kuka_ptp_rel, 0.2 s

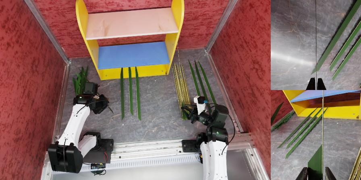R joints -13 17 15 -29 -56 -6, 186 -208 154, 66 69 -30, 61 -73 -33, 21. L joints -4 58 45 -57 15 -45, 210 247 118, 30 -28 -91, 55 -73 41, 2. Camera -150 47 968, 48 3 -88, 1 -100 -2

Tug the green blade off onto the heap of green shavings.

R: PTP_REL {A1 -3.93, A2 0.49, A3 -0.19, A4 0.83, A5 0.55, A6 -0.24}
R: GRIP(0.0)
L: PTP_REL {A1 5.44, A2 4.28, A3 2.85, A4 -2.42, A5 0.55, A6 9.05}
L: GRIP(0.0)
